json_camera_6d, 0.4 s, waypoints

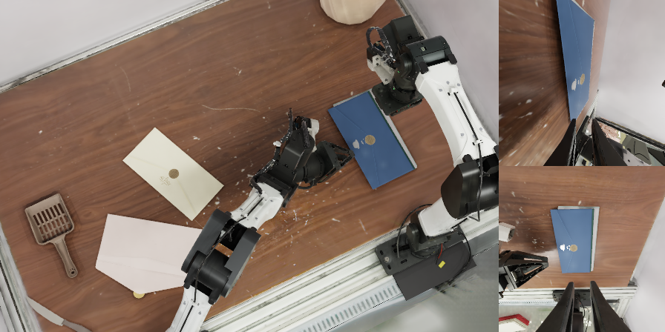R 305 -127 1326, 0 28 96, 90 -42 13, 23. L 220 -20 1410, 83 -19 52, 40 -45 -80, 23. Camera 1398, 0 -29 -96
{"right": {"position": [0.305, -0.127, 1.326], "rotation": [-0.438, -0.863, 0.252, 0.899, -0.419, 0.127], "gripper": 0.023}, "left": {"position": [0.220, -0.020, 1.410], "rotation": [-0.387, -0.873, 0.297, 0.399, -0.449, -0.799], "gripper": 0.023}}

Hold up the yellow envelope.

{"right": {"position": [0.305, -0.127, 1.326], "rotation": [-0.438, -0.863, 0.250, 0.899, -0.420, 0.127], "gripper": 0.024}, "left": {"position": [0.207, -0.020, 1.384], "rotation": [-0.371, -0.883, 0.287, 0.404, -0.432, -0.806], "gripper": 0.024}}
